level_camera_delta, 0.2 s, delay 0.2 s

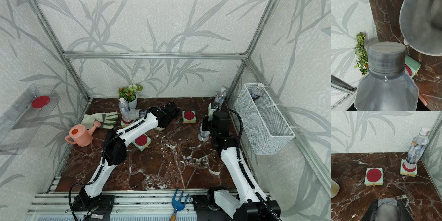R 238 644 478, 4 47 88, 100 -3 -3, 29. L -86 725 565, -44 55 71, -8 76 -64, 53. Camera 896, 1 77 63, 100 -1 0

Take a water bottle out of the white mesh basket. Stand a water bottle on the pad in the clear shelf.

R485551509505487503471 L500500504503498502460
